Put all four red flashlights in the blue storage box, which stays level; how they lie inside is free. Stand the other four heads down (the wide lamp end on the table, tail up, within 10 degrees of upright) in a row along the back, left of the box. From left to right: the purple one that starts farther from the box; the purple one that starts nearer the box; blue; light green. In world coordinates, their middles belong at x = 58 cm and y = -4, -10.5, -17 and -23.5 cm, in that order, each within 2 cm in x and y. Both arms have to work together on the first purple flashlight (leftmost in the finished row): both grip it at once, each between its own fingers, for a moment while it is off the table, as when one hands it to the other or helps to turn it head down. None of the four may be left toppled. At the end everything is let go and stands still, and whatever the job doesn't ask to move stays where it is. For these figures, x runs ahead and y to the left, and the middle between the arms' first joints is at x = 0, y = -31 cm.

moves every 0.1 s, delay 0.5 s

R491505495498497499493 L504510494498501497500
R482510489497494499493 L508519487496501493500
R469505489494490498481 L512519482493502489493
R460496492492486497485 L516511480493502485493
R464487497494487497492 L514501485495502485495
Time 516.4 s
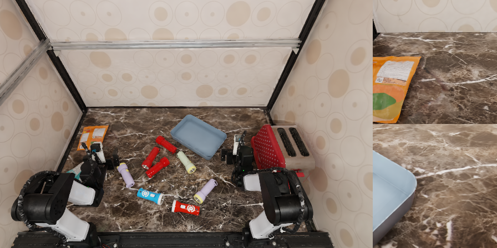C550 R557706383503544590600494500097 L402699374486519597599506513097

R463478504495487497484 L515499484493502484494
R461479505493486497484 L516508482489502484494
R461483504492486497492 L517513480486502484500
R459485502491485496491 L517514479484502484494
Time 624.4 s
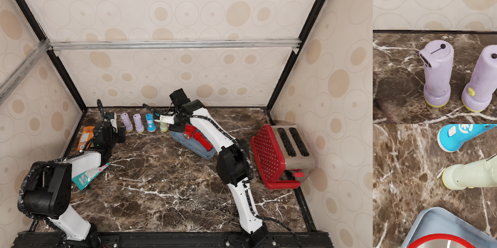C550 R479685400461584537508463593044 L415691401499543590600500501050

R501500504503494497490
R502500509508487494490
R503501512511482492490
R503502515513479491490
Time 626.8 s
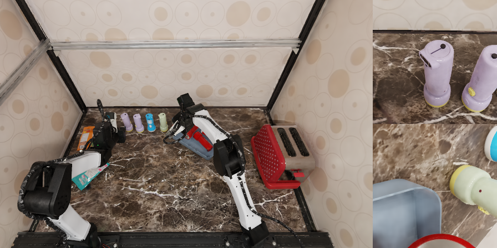C550 R484704413460585535431447550044 L415691401499543590600500501050

R503528495493500497513
R503528495493500497510
R502528495493500497500
R502527495494500497500
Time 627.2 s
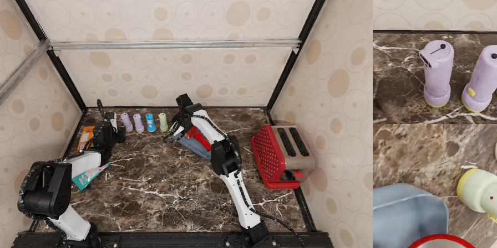C550 R483708414462587532430450551044 L415691401499543590600500501050

R501528495494500497500
R502525494494500497500
R502521494494500497500
R503505493497500498500
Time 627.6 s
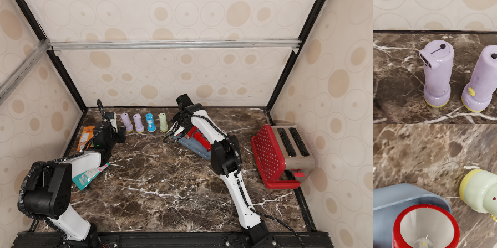C550 R483708414462587531430451551056 L415691401499543590600500501050

R503490493500500499500
R509473483502500500500
R515457472504500502500
R519443464501500500500
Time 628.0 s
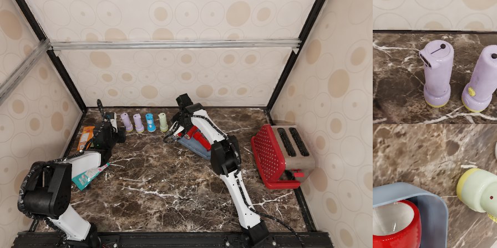C550 R483708414461587532430450551056 L415691401499543590600500501050

R517427469502501500500
R513432478501501500500
R514450478496501497500
R512471482495501497500
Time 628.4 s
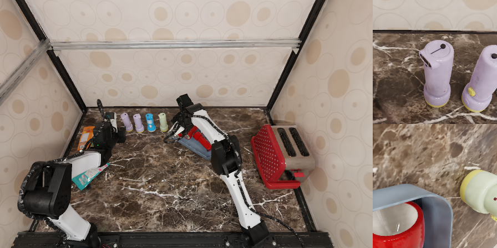C550 R485708411462588530429452552056 L415691401499543590600500501050

R510486485495501497500
R509502488495501497500
R507503491496501497500
R506501494
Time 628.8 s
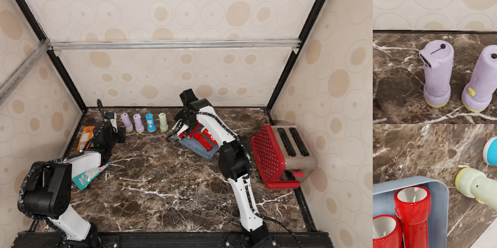C550 R488691404462587530429452552056 L415691401499543590600500501050

R505501495
R504500497
R503499499
R503499499
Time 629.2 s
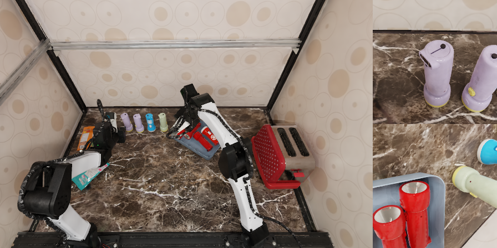C550 R490686401463589528429454553056 L415691401499543590600500501050

R502498500
R502498500
R501496501
R500496501
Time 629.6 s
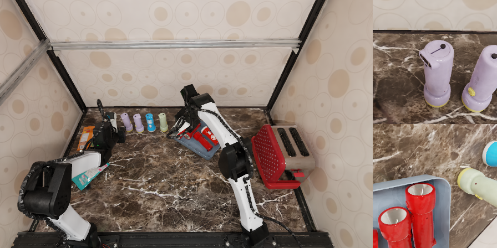C550 R491686400464590526428455554056 L415691401499543590600500501050

R500496501
R500496500
R500496500
R500496500
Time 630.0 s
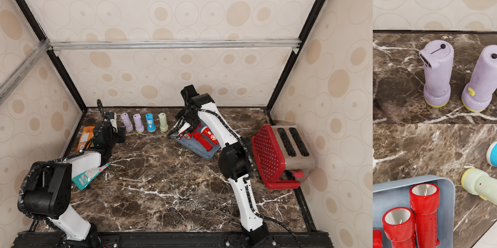C550 R491687400465590526428457554056 L415691401499543590600500501050

R499495501
R499495501
R499496501
R499496501
R499497501
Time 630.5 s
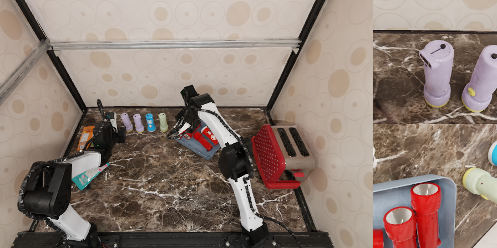C550 R491687400465590526428457555056 L415691401499543590600500501050

R499497501
R499498501
R499498501
R499498501
R499498501
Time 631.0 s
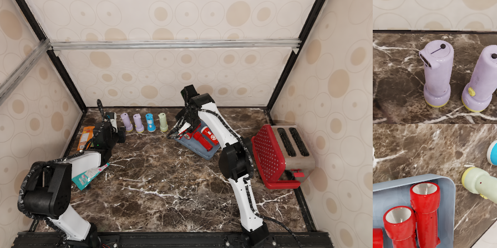C550 R491687399465590526428457555056 L415691401499543590600500501050

R500498501
hold
hold
hold
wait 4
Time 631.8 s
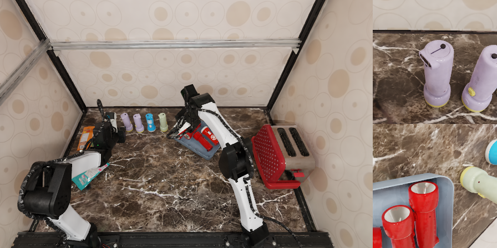C550 R491686400465590526428456554056 L415691401499543590600500501050

done
